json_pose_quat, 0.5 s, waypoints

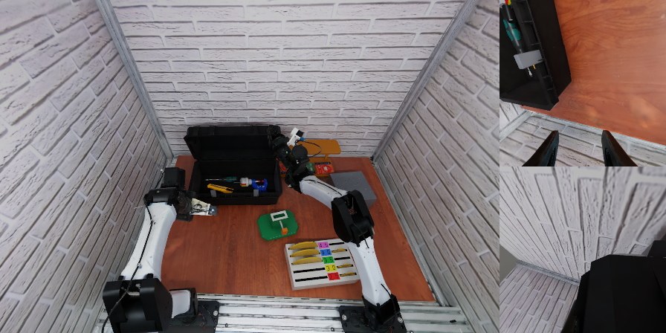R 610 28 311, 81 50 30, 33 3 -94, 7. L 307 329 192, 41 2 -91, -90 14 -40, 41. Camera -91 82 894, 65 3 -76, 3 -100 -2
{"right": {"position": [0.610, 0.028, 0.311], "rotation": [0.673, -0.536, 0.250, -0.445], "gripper": 0.007}, "left": {"position": [0.307, 0.329, 0.192], "rotation": [0.164, -0.643, 0.737, -0.131], "gripper": 0.041}}

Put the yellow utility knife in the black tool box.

{"right": {"position": [0.596, 0.030, 0.287], "rotation": [0.673, -0.537, 0.248, -0.443], "gripper": 0.006}, "left": {"rotation": [0.164, -0.643, 0.737, -0.132]}}
